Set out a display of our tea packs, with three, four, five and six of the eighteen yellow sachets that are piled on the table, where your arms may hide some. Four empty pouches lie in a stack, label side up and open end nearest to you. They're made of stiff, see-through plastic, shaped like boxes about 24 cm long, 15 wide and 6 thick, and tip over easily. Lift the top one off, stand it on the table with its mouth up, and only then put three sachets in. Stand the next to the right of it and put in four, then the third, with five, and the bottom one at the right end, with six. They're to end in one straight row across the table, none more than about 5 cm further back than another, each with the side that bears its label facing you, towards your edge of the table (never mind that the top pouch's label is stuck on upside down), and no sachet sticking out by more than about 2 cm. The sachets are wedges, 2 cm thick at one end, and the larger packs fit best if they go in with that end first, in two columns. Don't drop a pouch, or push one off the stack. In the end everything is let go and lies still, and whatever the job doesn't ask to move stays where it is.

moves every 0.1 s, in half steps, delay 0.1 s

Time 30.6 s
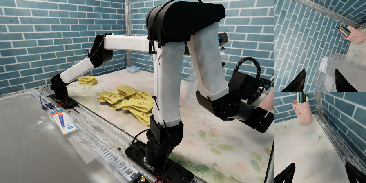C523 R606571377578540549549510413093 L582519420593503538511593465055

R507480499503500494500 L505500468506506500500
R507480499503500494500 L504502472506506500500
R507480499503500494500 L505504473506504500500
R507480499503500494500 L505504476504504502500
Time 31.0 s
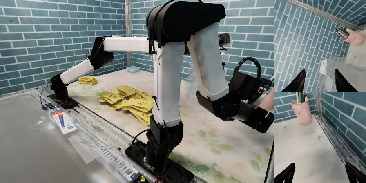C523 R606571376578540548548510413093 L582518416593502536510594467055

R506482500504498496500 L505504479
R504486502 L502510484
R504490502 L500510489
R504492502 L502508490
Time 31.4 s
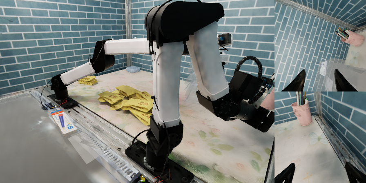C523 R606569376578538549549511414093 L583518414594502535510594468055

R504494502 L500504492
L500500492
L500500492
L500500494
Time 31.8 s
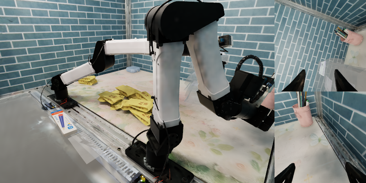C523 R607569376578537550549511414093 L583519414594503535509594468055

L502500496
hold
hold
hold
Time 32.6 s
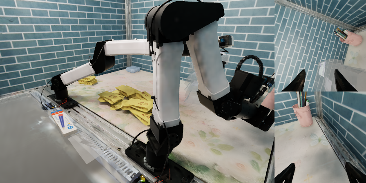C523 R607569376578537550549511414093 L583518413594502534509594468055

L500526508520502506500
L500540514532502511500
L494506520537504504500
L488468525538504494500
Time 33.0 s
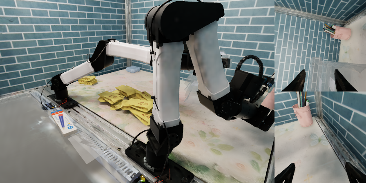C523 R607569376578537550549511414093 L584536412594511533495598481055

L488448531540504490500
L497426549527500485500
L505416558515500483500
L508416561505498482500
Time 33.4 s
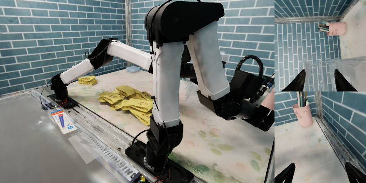C523 R607568376578537550549511414093 L585542415595509531490599500055

L504422551500498483500
L502424540499500484500
L502432528498500486500
L502436526498500486500
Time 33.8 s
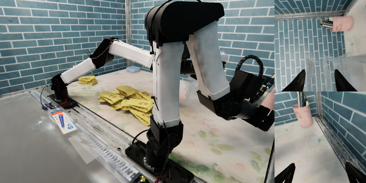C523 R607568376578537550549511414093 L586540421594508532491600502055

L502440528496500487500
L501456527497498491500
L502466528499498493500
L502466528499498493500
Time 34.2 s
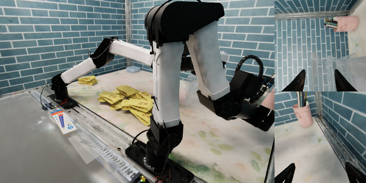C523 R607568376578537550549511414093 L587536423595505531494600501055

L503472530
L502478526
L501482521
L500486517
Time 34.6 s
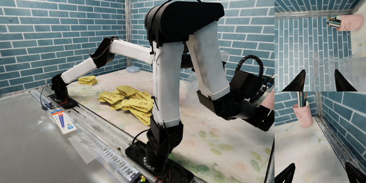C523 R607568376578537550549511414093 L588533425595503531496600501055

L500488514
L500490514
L500490514
L498488513
L498490510
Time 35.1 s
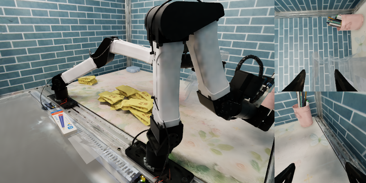C523 R607568376578537550549511414093 L588533426595503531496600501055

L498490504
L499490501
L499490499
L499490499
L499490499
L499490499
L499492499
L499492499
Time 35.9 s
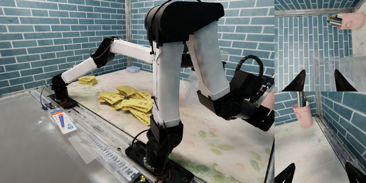C523 R607568376578537550549511414093 L588533427595503532497600501055

L499494499
L499494499
L499496499
L499496499
L499496499
L499496499
hold
L499496501
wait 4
L497506497500500503500
L497516494501502504500
L496526493501502507500
L495534491501502510500
L495532491501502510500
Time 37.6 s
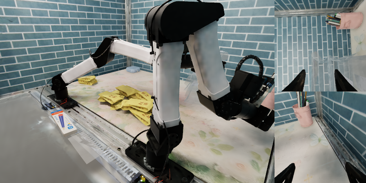C523 R607568376578537550549511414093 L588535427595505532495600501055

L493528490501502507500
L492528488501502507500
L492528486501502507500
L489516474501504507500
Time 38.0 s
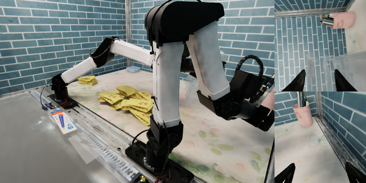C523 R607568376578537550549511414093 L587540427594509532490599502055

L485506464501506504500
L481500457501508504500
L479498454501508504500
L479496454500508503500
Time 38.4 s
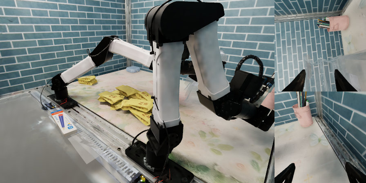C523 R607568376578537550549511414093 L586542422595511529487599503055

L479498457500508503500
L485482473499502496500
L492462488497494489500
L496444498495490480500
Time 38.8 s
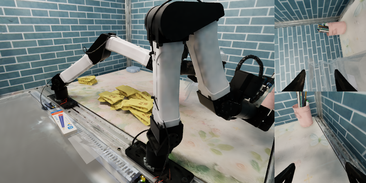C523 R607568376578537550549511414093 L583541416596512526486599504055

L498428504494486476500
L500440503495488480500
L499464501496492487500
L501500499499496496500
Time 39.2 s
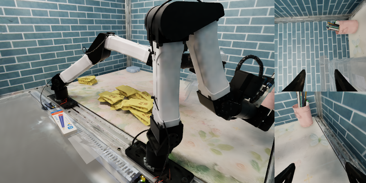C523 R607568376578537550549511414093 L583529416595502531498600501055

L501520499
L503520497
L503520497
L503520497
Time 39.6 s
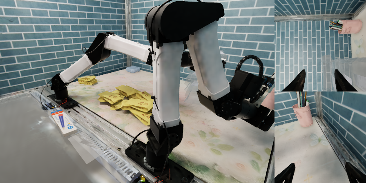C523 R607568376578537550549511414093 L583529417595502531498600501055

L503520497
L504522496
L503522497
L504524499
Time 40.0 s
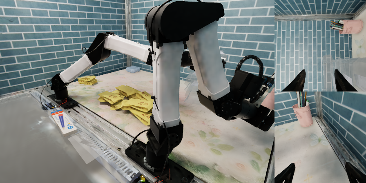C523 R607568376578537550549511414093 L582528417595501532499600500055

L504522499
L503520500
L501512499
L500504500
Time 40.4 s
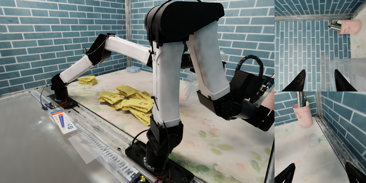C523 R607568376578537550549511414093 L583531416595502532498600501055

hold
hold
L497502514500490500500
L492504529499480501500
L489504549499466501500
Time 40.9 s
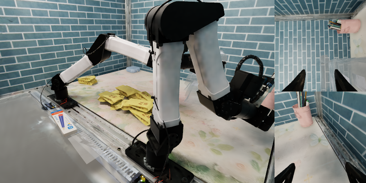C523 R607568376578537550549511414093 L583531418594502535498600501055

L487502562500456500500
L497496569500464500500
L502492569500474500500
L507490562500486500500
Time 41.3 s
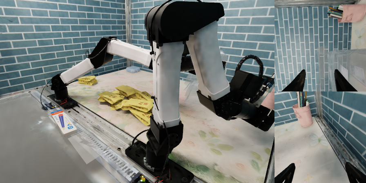C523 R607568376578537550549511414093 L582533423587502549497600501055

L507488554500490500500
L509488550500494500500
L509490538
L510490531
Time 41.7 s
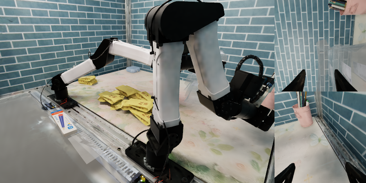C523 R607568376578537550549511414093 L583533430585502552498600501055

L511490529
L509490524
L509490521
L511490523
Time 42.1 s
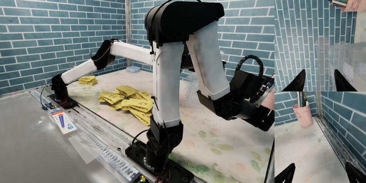C523 R607568376578537550549511414093 L583533433585502553497600501055

L511490523
L509490521
L505490517
L504490513
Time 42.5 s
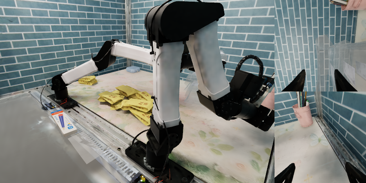C523 R607568376578537550549511414093 L584533435584502553497600501055

L503490509
L503490509
L503490509
L503490509
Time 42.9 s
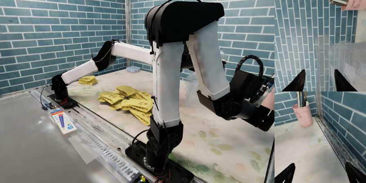C523 R607568376578537550549511414093 L585533435585502553497600501055

L501488507
L501488504
L500492500
hold
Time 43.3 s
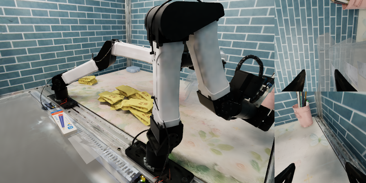C523 R607568376578537550549511414093 L585531437585502553498600501055

hold
hold
L500502497500500500460
L500502497500500500460
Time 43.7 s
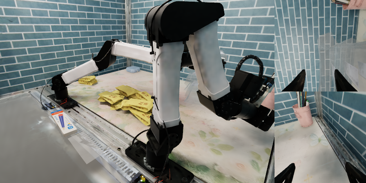C523 R607568376578537550549511414093 L585531437585502553498600501045

L499500499500500500465
L499502499500500500485
L499502499
hold
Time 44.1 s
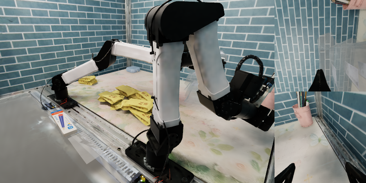C523 R607568376578537550549511414093 L585531437585502553498600501001

hold
hold
L500480500497500494500
L500458500497500489500
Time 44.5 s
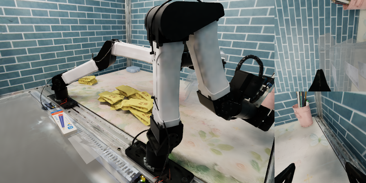C523 R607568376578537550549511414093 L585531437585501553498600501001

L488434514489492486500
L478418529482486481500
L462428547474476481500
L450444564469470485500
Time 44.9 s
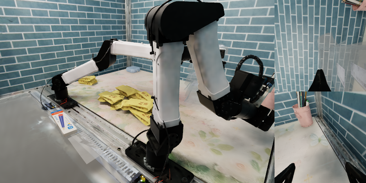C523 R607568376578537550549511414093 L584523438584498554505600496002

L453454561473472489500
L440434570471468484500
L429416576470466477500
L432416565474470478500
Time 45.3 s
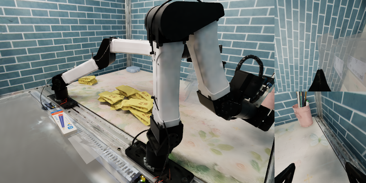C523 R607568376578537550549511414093 L579523446575504566509598484002

L427418569474468475500
L423426570472466474500
L432444562477470478500
L425446566475468477500
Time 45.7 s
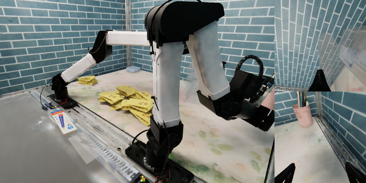C523 R607568376578537550549511414093 L571517453567506574519595475002

L419446568474466475500
L425448563478470477500
L417448567478468474500
L412452570478466474500
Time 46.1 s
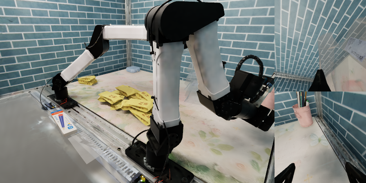C523 R607568376578537550549511414093 L563514461557509581530590469002

L418458564479468475500
L413460565481468474500
L409464567481466474500
L409468564482468475500
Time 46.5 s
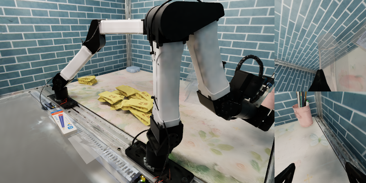C523 R607568376578537550549511414093 L554513470547513587542584465002

L406466567482468473500
L402470568484468474500
L402472568484468474500
L399472568484468474500
